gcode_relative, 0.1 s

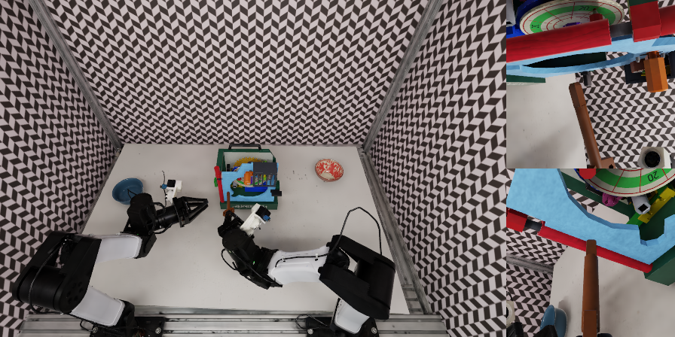R 292 21 158, 92 32 -24, -6 -51 -86, 6. L 326 105 165, 46 -88 -11, -13 -18 97, 23. Camera -109 -52 870, 64 0 -77, 0 -100 0

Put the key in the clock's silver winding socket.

T1 G91 G1 X0.2 Y-0.2 Z-4.2 A-3.4 B-1.1 C-0.3 S0.0
T2 G91 G1 X6.5 Y3.0 Z-4.9 A2.3 B-2.7 C-0.3 S24.8
